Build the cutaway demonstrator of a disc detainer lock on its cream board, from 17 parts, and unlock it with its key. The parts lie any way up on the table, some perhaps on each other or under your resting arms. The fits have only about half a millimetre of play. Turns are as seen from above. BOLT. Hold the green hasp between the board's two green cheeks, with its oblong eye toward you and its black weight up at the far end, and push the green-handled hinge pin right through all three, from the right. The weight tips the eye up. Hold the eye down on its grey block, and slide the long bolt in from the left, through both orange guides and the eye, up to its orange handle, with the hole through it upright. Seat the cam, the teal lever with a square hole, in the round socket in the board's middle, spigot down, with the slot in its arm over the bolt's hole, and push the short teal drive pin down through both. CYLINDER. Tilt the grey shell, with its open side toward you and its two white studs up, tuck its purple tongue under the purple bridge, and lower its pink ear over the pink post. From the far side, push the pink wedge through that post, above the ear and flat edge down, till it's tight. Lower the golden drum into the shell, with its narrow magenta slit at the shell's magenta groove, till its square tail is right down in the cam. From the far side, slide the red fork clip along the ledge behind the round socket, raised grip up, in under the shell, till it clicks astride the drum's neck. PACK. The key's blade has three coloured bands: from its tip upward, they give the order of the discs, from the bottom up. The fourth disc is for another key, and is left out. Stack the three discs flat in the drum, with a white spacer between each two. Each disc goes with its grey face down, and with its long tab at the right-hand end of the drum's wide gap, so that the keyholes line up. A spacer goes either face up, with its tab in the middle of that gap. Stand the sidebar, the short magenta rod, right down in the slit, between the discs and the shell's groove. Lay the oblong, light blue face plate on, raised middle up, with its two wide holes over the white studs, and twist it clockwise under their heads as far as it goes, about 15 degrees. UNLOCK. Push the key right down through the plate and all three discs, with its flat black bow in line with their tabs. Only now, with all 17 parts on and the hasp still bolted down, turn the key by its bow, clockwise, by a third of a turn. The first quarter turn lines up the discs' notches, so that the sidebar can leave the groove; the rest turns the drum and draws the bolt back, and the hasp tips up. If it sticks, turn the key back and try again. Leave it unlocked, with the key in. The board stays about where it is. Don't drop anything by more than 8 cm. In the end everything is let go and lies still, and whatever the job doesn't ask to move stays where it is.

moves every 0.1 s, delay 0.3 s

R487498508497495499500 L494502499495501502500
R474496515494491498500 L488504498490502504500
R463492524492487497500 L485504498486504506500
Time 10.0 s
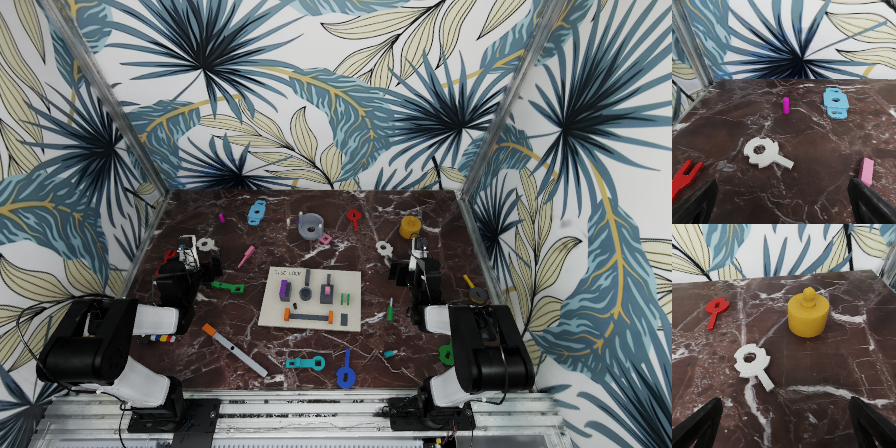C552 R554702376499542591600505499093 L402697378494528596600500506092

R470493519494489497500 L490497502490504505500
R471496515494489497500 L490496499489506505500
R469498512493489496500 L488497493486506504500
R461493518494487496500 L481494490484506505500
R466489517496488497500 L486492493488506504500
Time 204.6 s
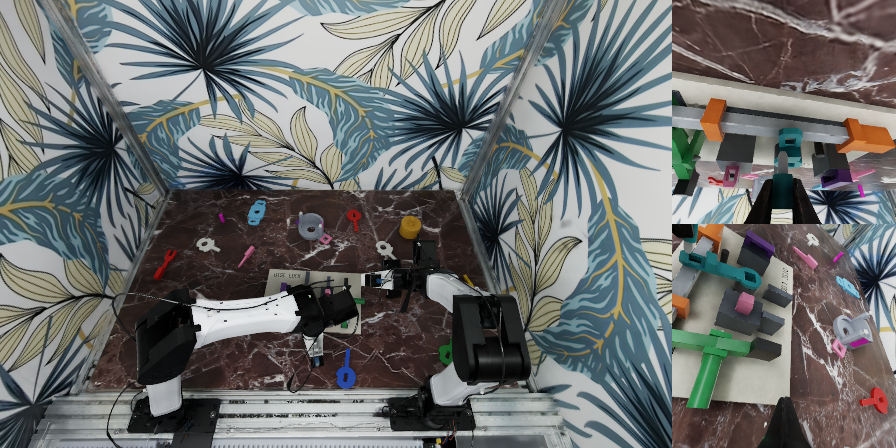C552 R521701359421552532499447585000 L482705334490588546402500479013

L493498500
L494497501
L497495501
L499493502
L500493501
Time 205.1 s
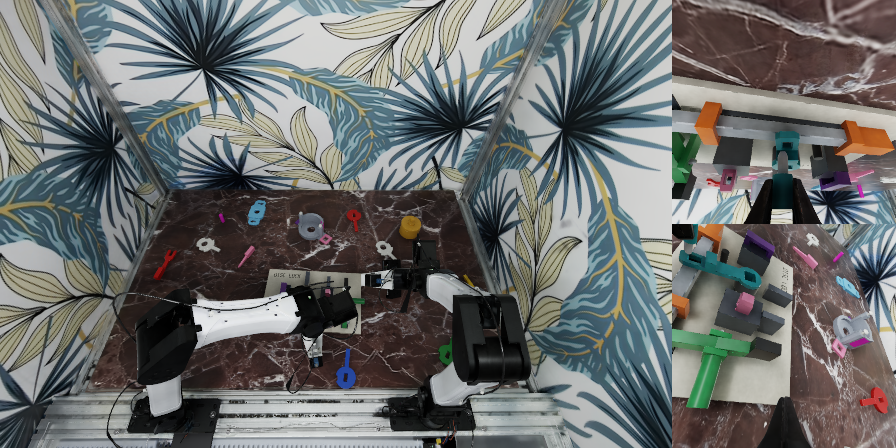C552 R521701359421552532499447585000 L481706334489588546402499479013

L500495500
L500497500
hold
hold
hold
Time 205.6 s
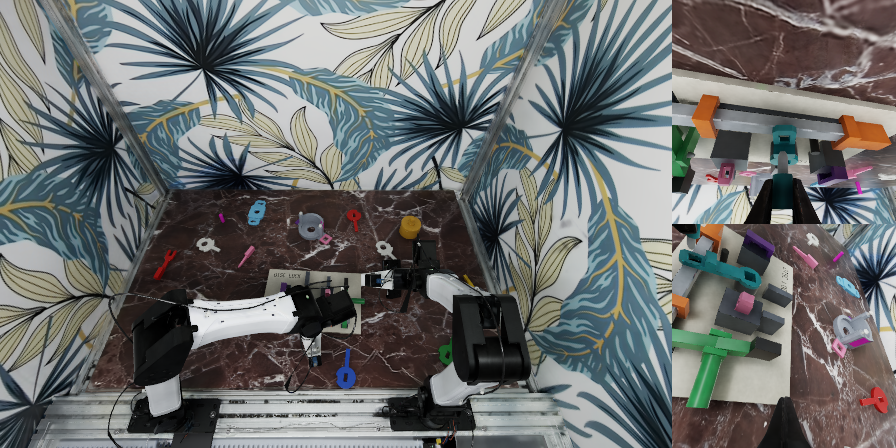C552 R521701359421552532499447585000 L481705334489587548402500479013

L499504500
L499507501501500501490
L499509501
L500509502
L501508502
L501506502
L501505502
L501505501
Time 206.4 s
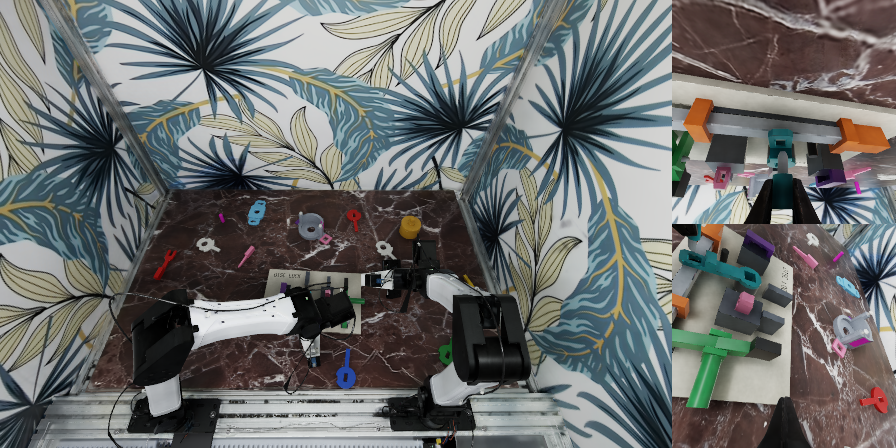C552 R521701359421552532499447585000 L480706334489587548402499479013

L501505501
L501505501
L500505500
L500505500
L499505500
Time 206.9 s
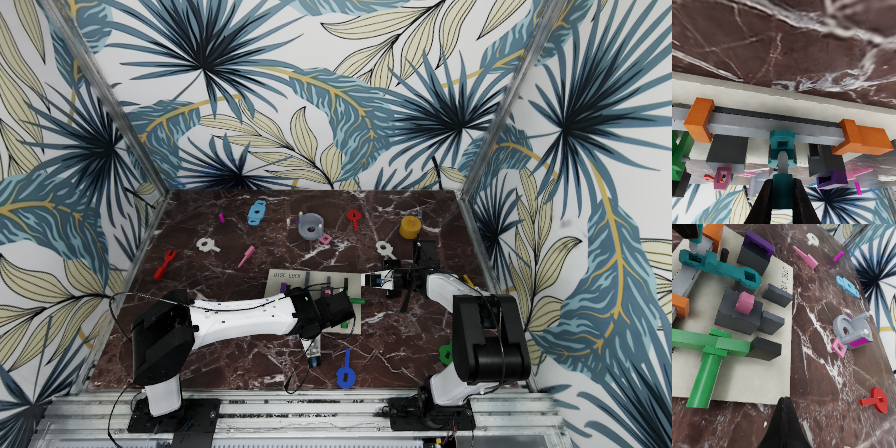C552 R521701359421552532499447585000 L480706335490587549402500478013

L500504500
L500503500
hold
hold
hold
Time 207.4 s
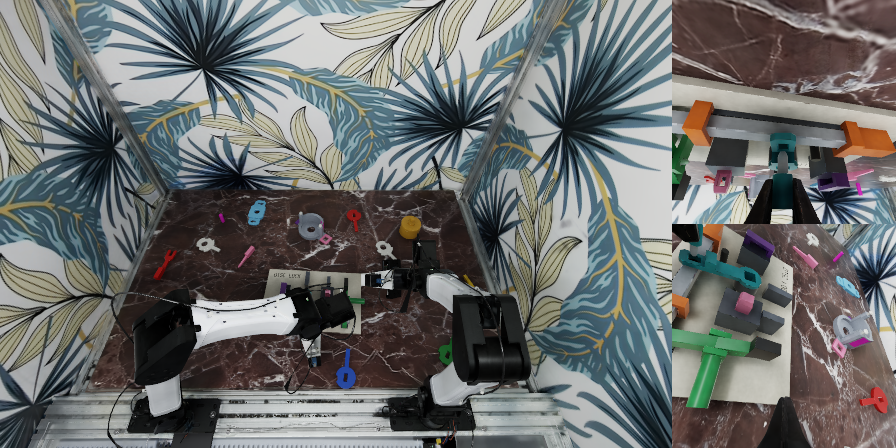C552 R521701359421552532499447585000 L480707335489587549402500479013

hold
L501499498
L503499497500501500490
L504500496
L504501497500501499490
L503502497
L504504498
L503506497
L503507497
L502508497
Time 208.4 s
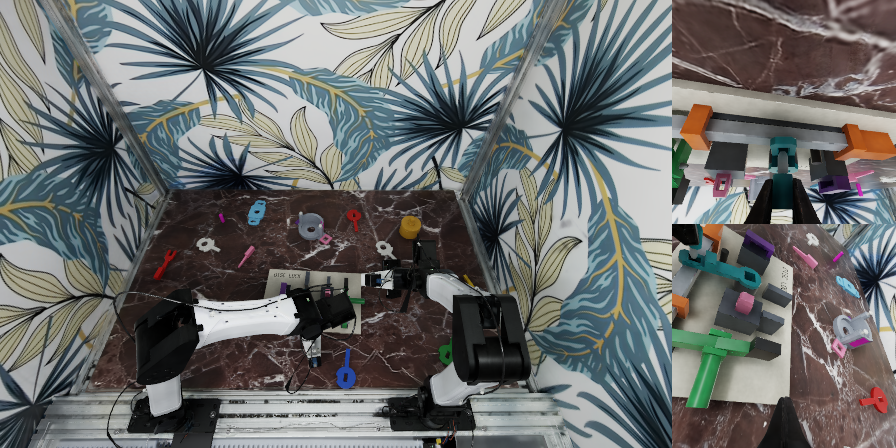C552 R521701359421552532499447585000 L481708335489587549402500479013

L502507497
L502508497
L502509497
L502510497
L501507499
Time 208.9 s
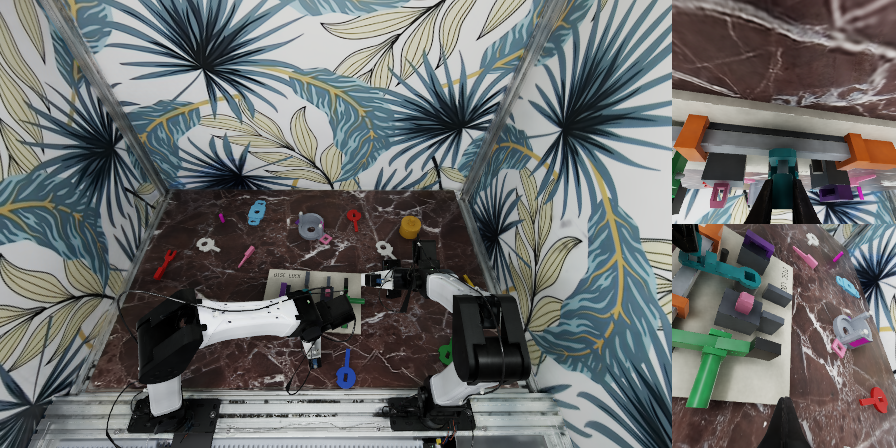C552 R521701359421552532499447585000 L481710335489587549402500479013

L500504501500500500490
L500502500
L500502499
L501502498
L501502498
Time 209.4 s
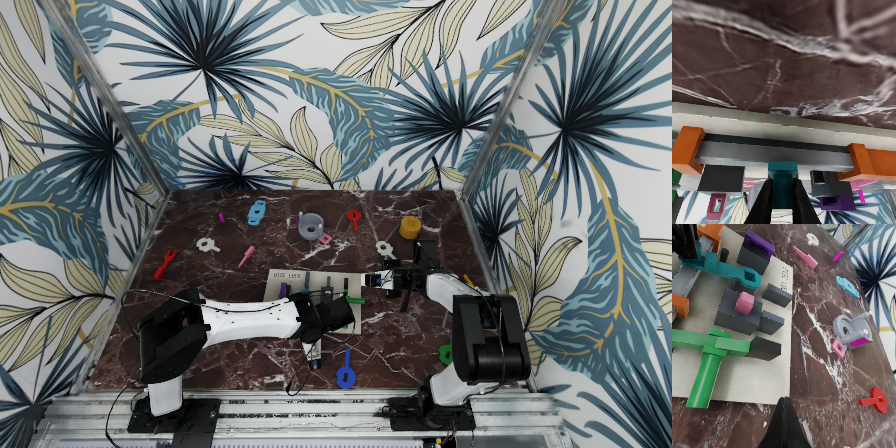C552 R521701359421552532499447585000 L481712335489586549402500479013

L501502498
L501502498
L500502499
L500502499
L499502499
L499502499
L499502499
L500500500
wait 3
L507496500501501498526
L513492501502501496526
L507474491501500497519
L502454481501498498500
L507439481499496496500
L509429485497492494500
L510424502497486489500
L507425512495482487500
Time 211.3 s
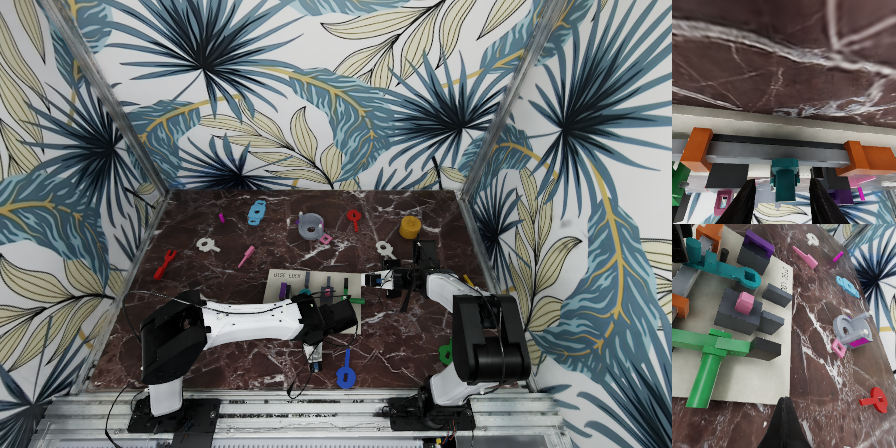C552 R521701359421552532499447585000 L482709332488587548402498480038

L503429516495480485500
L501435518494479484500
L498450515494479484500
L498460514493479483500
L497476515493478484500
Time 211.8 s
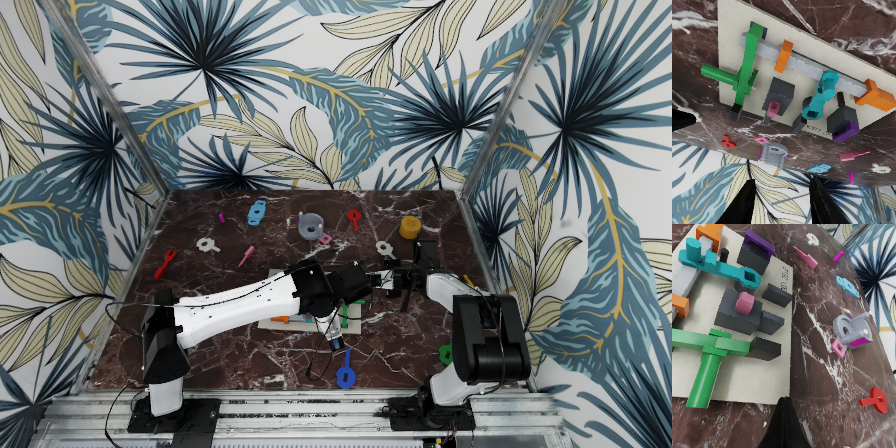C552 R521701359421552532499447585000 L491680337497588548408517464038

L498484518493477483500
L503493521494477481500
L508496524495478479500
L510504526495478478500
L512509529495477478500
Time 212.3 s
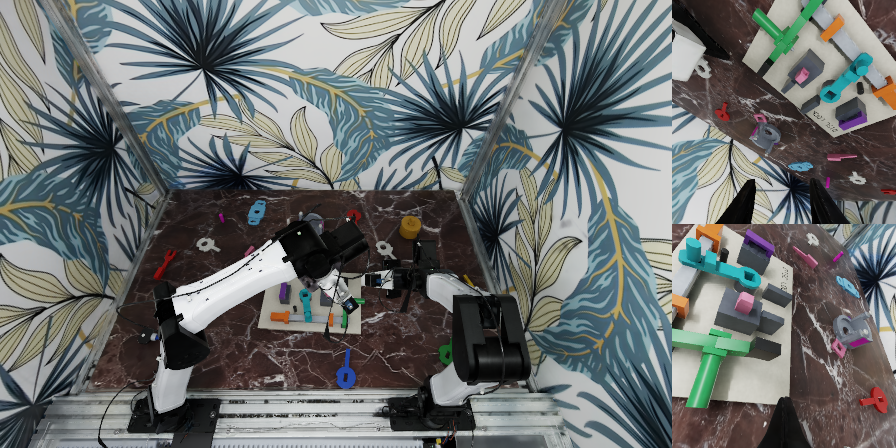C552 R521701359421552532499447585000 L491668347502590543426530440038

L512510531495477478500
L512511532495477478500
L511509533496477477500
L511505533497477476500
L510504534498477476500
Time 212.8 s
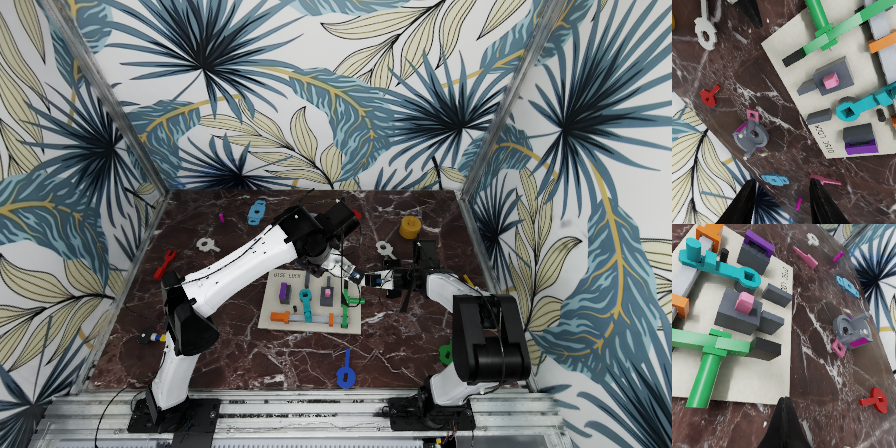C552 R521701359421552532499447585000 L491675358506592538452536420038

L509505535497478477500
L507507536497478477500
L506507538497478477500
L505504538498478476500
L504503539498478476500
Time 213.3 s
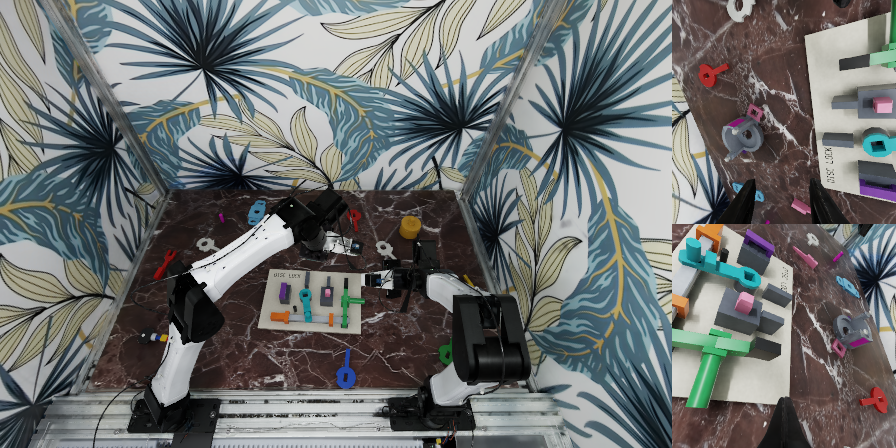C552 R521701359421552532499447585000 L491681371514592537484539409038

L502503539498479476500
L501503540498479476500
L499503540498479476500
L498502540498479476500
L496501540498479476500
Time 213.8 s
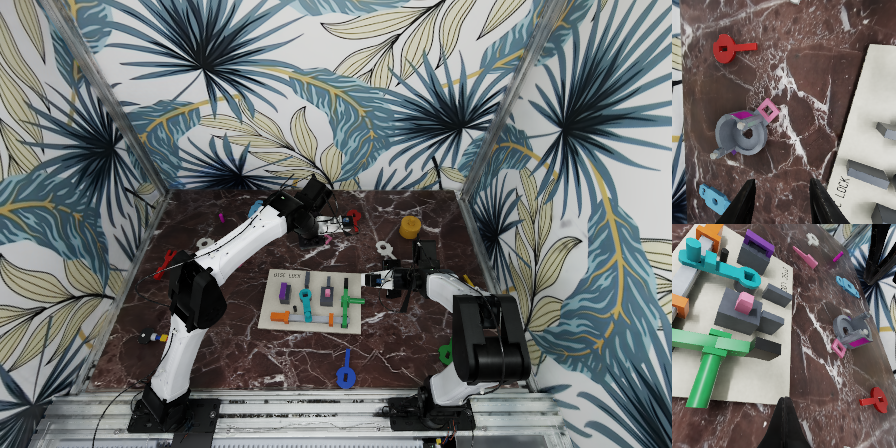C552 R521701359421552532499447585000 L487688386522590538518534408038

L494501540499479476500
L492500541499480475500
L491499541500480475500
L490497540500481476500
L491496536500483477500
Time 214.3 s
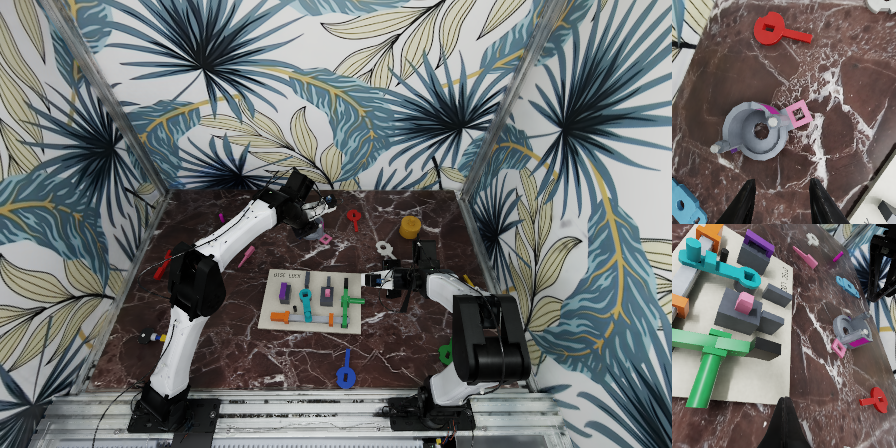C552 R521701359421552532499447585000 L481694400529587541550522416038

L495493530501487480500
L497492524502490484500
L498492520503493487500
L499492517503495490500
L499492515503496491500
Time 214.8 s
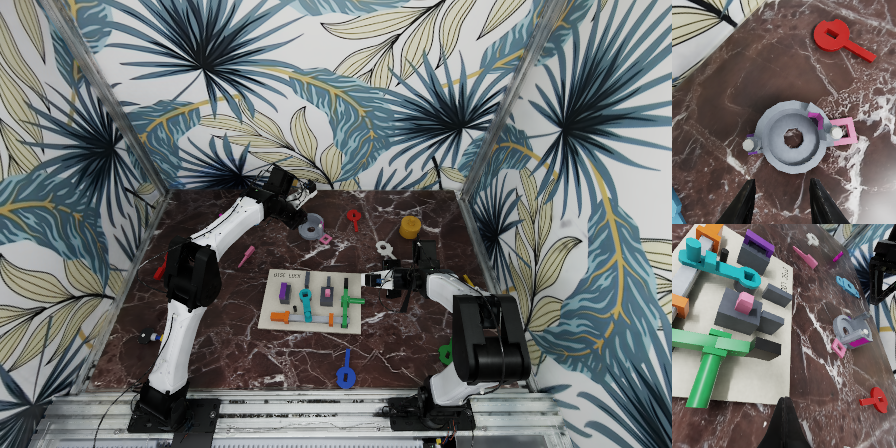C552 R521701359421552532499447585000 L472699413536582545571507430038

L499492514503496492500
L499490513503497493500
L499490513503497493500
L499491513503497493500
L499489513504497493500
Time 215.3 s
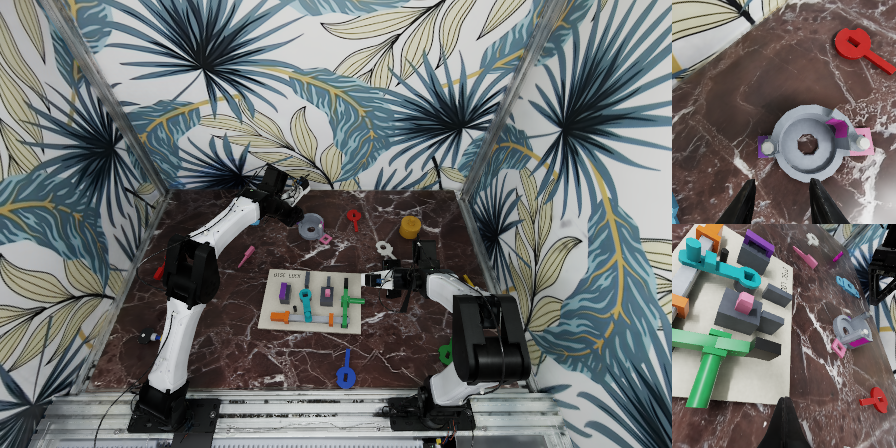C552 R521701359421552532499447585000 L469701417537580547577502436038

L502486512505498494500
L504485510505499494500
L506486508504500495500
L505486507504500495500
L506486507504500495500
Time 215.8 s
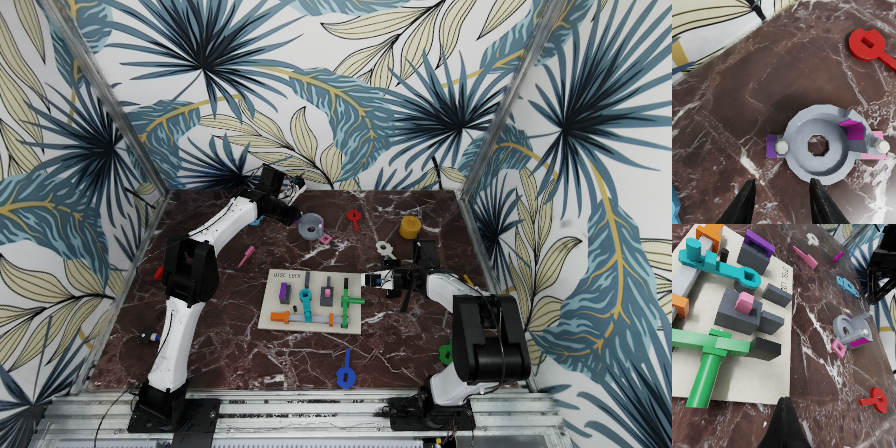C552 R521701359421552532499447585000 L467702418537580548579500439038

L505486507504500495500
L505487506504500496500
L503489505503500497500
L502490504503500498500
L500492503
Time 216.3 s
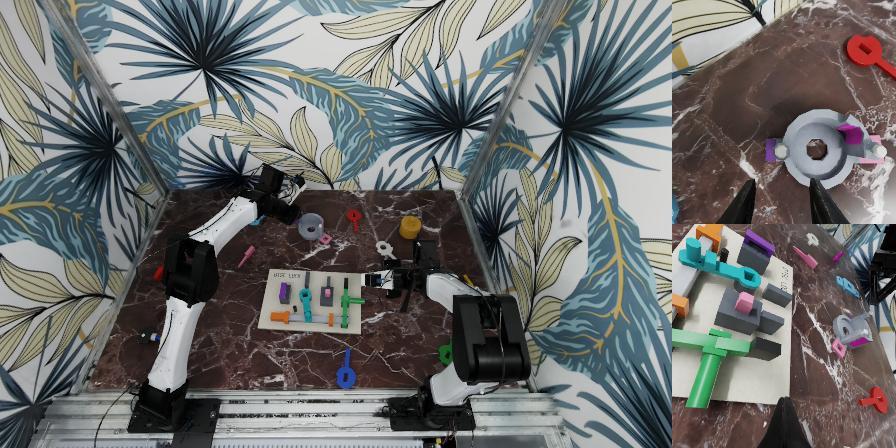C552 R521701359421552532499447585000 L468701419539578549579499439038

L500493502
L500494501
L500494500
L500495500
L500495500
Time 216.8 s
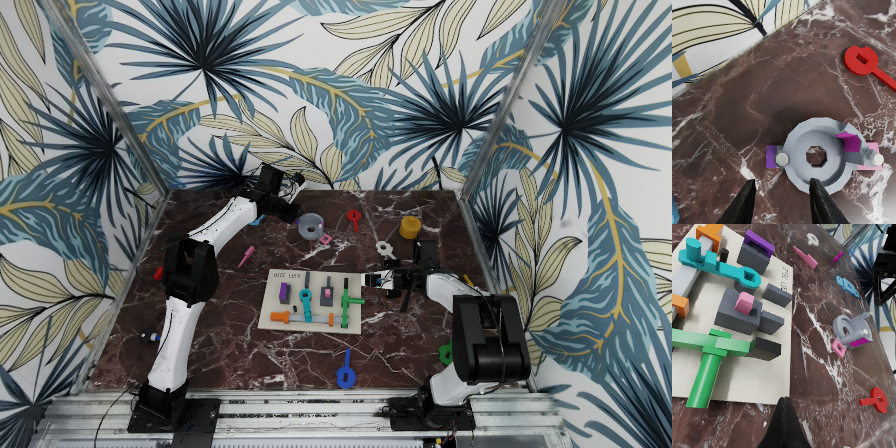C552 R521701359421552532499447585000 L468700420540576550579499439038

L500495500
L500495500
L500495500
L500495500
L500495500
L500495500
L500496500
L500496500
L500497499
L499497499
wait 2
L499504499
L499505499
L499505499
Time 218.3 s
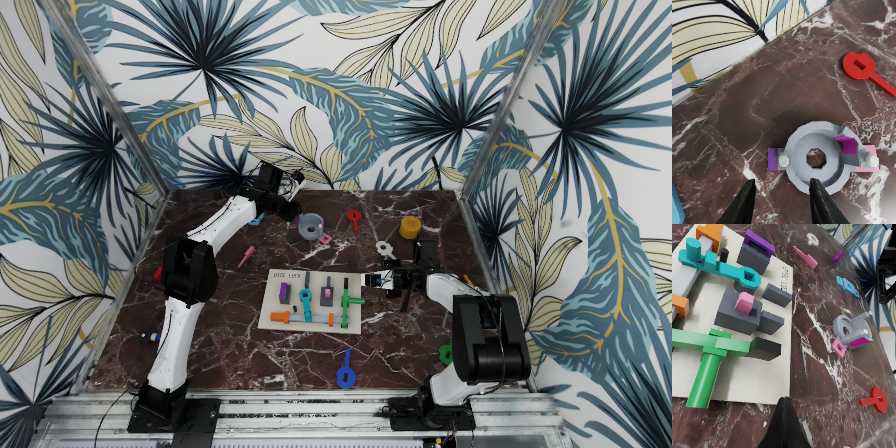C552 R521701359421552532499447585000 L468698421541575552579499439038

L501506498499500501511
L503508497499500502511
L506520501499500502506
L506530504
L508537506
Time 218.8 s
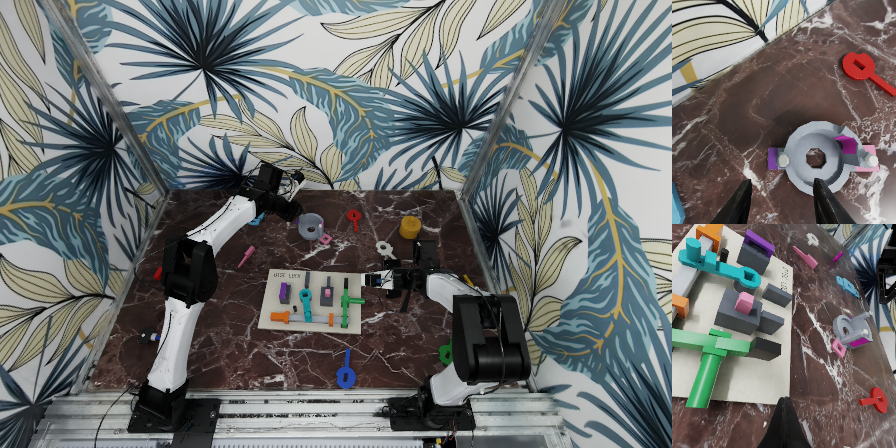C552 R521701359421552532499447585000 L468698421541575552579499439046

L508540505
L510538508499501502500
L512532509500501501500
L511525509
L511523508
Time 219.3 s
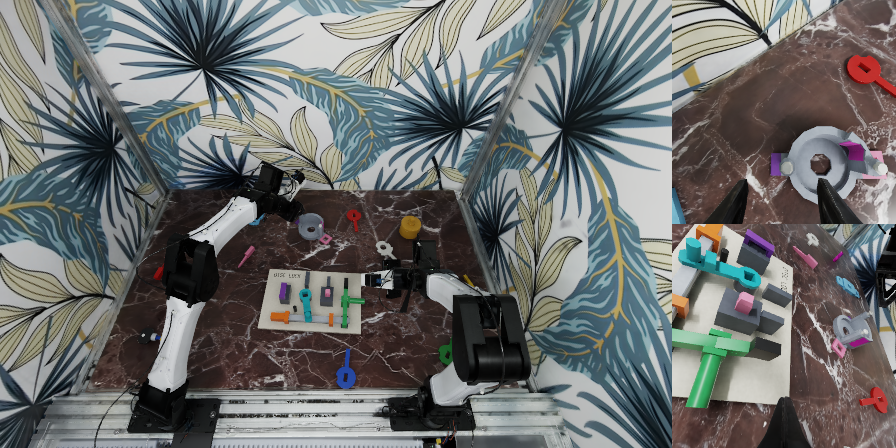C552 R521701359421552532499447585000 L469700422540574553579501439049

L510523507499501501500
L510527506
L509530503497501502500
L505533498495501502500
L503533497495500501500
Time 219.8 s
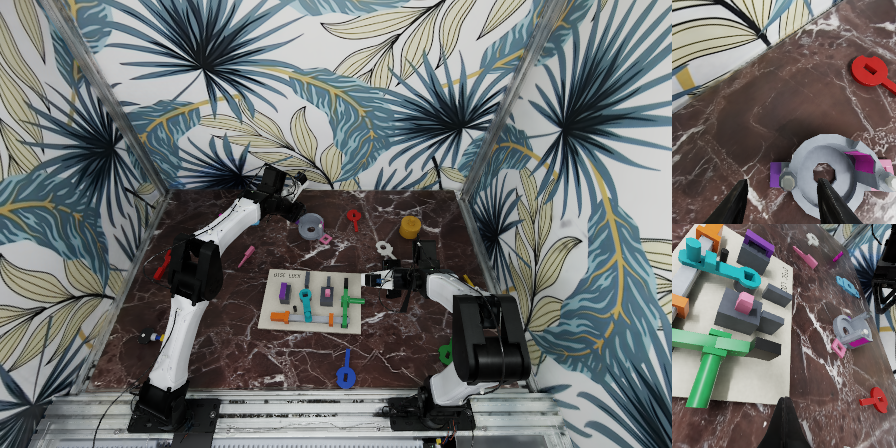C552 R521701359421552532499447585000 L470702425541573554579501439049

L502531498495500501500
L502530498495500501500
L502530498495501501500
L502530498495501501500
L502530498496501501500
L503529497496501501500
L502524498496500501500
